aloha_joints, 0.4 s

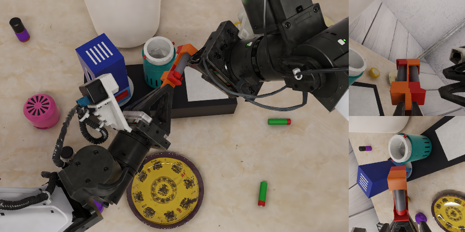R joints 34 86 82 -48 -14 65, 308 -56 257, 38 53 -76, -32 -69 -65, 31. L joints -57 96 27 74 -27 -48, 289 2 209, 87 -49 8, -37 -53 76, 5. Camera 3 -2 745, 41 -2 -91, -1 -100 2
[-0.989, 1.674, 0.464, 1.291, -0.472, -0.834, 0.05, 0.585, 1.493, 1.423, -0.830, -0.237, 1.140, 0.33]

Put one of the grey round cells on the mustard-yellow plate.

[-0.989, 1.674, 0.464, 1.291, -0.472, -0.834, 0.00, 0.593, 1.508, 1.439, -0.838, -0.226, 1.134, 0.32]
